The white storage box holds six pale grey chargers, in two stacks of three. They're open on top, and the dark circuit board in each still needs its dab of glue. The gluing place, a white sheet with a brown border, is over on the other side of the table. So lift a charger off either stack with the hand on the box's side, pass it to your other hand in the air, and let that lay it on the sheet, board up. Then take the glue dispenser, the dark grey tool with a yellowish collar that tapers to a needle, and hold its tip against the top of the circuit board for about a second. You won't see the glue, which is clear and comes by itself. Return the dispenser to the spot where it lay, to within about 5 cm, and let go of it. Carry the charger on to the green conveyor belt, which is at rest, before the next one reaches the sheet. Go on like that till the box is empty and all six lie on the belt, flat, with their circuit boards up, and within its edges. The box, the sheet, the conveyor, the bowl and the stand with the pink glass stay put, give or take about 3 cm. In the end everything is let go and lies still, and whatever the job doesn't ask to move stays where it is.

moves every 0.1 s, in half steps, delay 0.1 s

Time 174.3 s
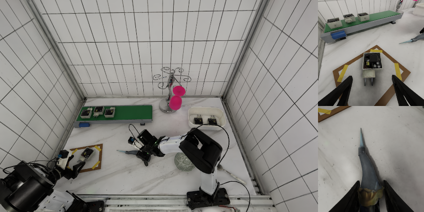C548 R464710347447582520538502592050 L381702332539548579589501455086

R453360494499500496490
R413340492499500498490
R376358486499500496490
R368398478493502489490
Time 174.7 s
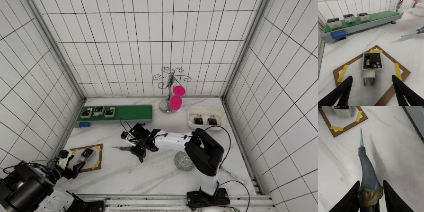C548 R455692346448583520537501593050 L381702332539548579589501455086

R387462472488504478490
R408496473487506475490
R434504478490506478490
R444494486493506483490
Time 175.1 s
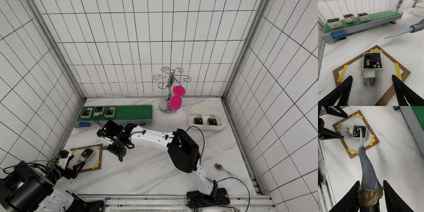C548 R432686342453587516536502593050 L381702332539548579589501455086

R465482493497506490490
R477476498498504494490
R494474500
R498472501
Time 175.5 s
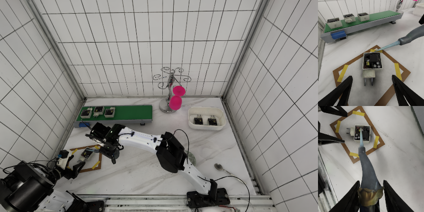C548 R425688341459590514537502593050 L381702332539548579589501455086

R501472502
R499472502
R495470503503500505490
R493468504504500507490
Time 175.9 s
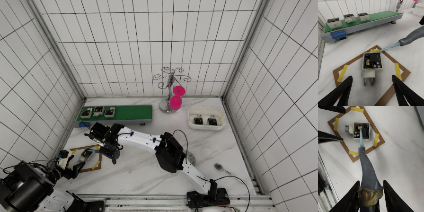C548 R425689341462591514538502592050 L381702332539548579589501455086

R493472504503500505490
R494476502
R496480501
R498492499
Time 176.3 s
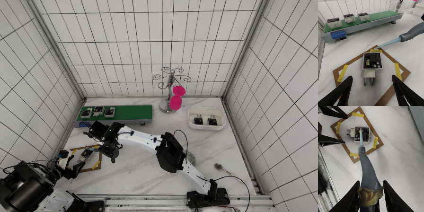C548 R424686341460590515538502592050 L381702332539548579589501455086

hold
hold
hold
hold
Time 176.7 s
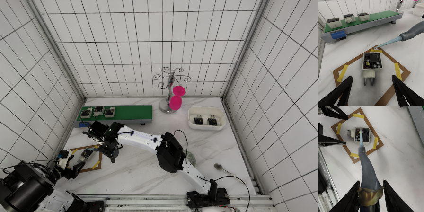C548 R424685341460590515538502592050 L381702332539548579589501455086

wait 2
R501510502499500498490
R498522501499500496490
R498534501498500494490
R498546501495500491490
R496550501495500491490
R496550501495500491490
R500540500495500491490
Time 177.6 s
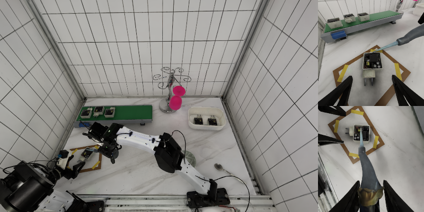C548 R424689341462591514538501592050 L381702332539548579589501455086

R500530500498500494490
R500524500
R504524499
R504528499
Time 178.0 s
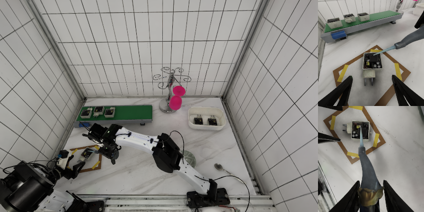C548 R424691341464592514538501592050 L381702332539548579589501455086

R505530497
R503526497
R502518499
R500512500
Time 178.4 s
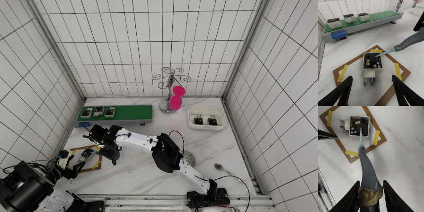C548 R424694341465593513538501592050 L381702332539548579589501455086

R500512500
R500512500
R502510499
hold
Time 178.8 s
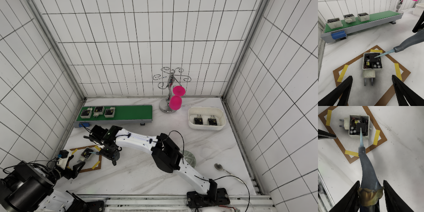C548 R424695341465593513538501592050 L381702332539548579589501455086

hold
hold
hold
R504500499
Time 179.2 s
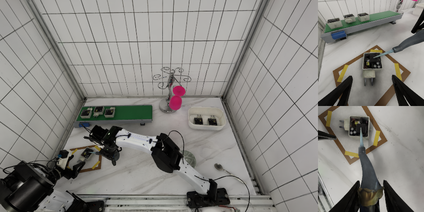C548 R424695341464592514538501592050 L381702332539548579589501455086

R504500499
R504500499
R503500497
R503500497
R503490497500500500490
R503482497501500504490
R506454498506500515490
R508428500509500525490
R546434510510498528490
R570446529513496534490
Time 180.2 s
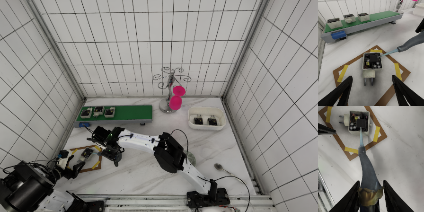C548 R428694339464592514538501592050 L381702332539548579589501455086

R599470544514492536490 L504498507495500503491
R608488562514492536490 L507498512489500505491
R594502564514490538490 L513496524475500513495
R577508554514486538490 L515496531464498520500
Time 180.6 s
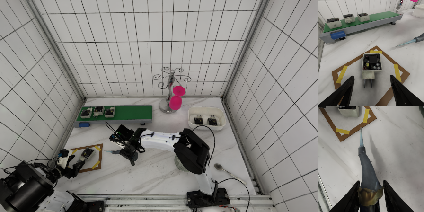C548 R448695341459590516539502592050 L382701333539548579589500455078

R533516537513482534490 L510496537455494526500
R499522525515482531490 L503500534449490526500
R468518519514484527490 L500508529447486525500
R460518515511486524490 L498512523447484525500
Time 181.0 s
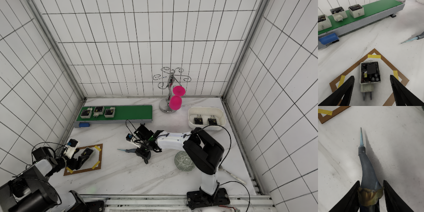C548 R465704347453587517538502593050 L387698341537565566587502450078

R463514516508490521490 L497520513452484523500
R469520515507492517490 L495528505456484522500
R478520510503494512490 L491534496465484518500
R479516508503494512490 L488534495475488515500
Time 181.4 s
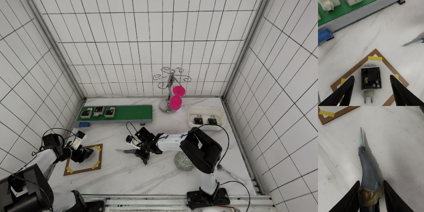C548 R463707347448583518535501594050 L389698346530579553588499452078

R480508510503494512523 L486526493485490512500
R479504508503494510523 L487516497490494511500
R481502507500494508518 L489508499494496510500
R488508503499494504500 L490506501496498509500
